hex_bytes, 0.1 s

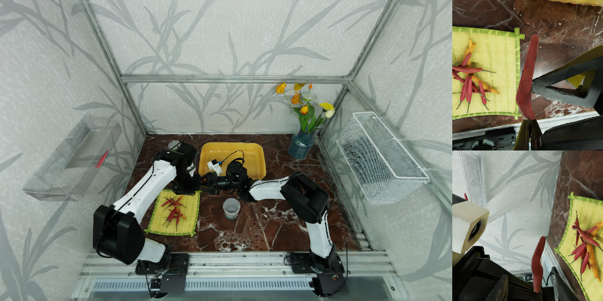R -119 697 395, -99 12 -2, 11 99 8, 44. L -135 700 360, 17 99 3, 99 -17 2, 3. Camera 868, 0 76 64, 100 0 0

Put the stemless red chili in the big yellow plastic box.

8007FD82880C8077ED8A1800800800800800800FFF
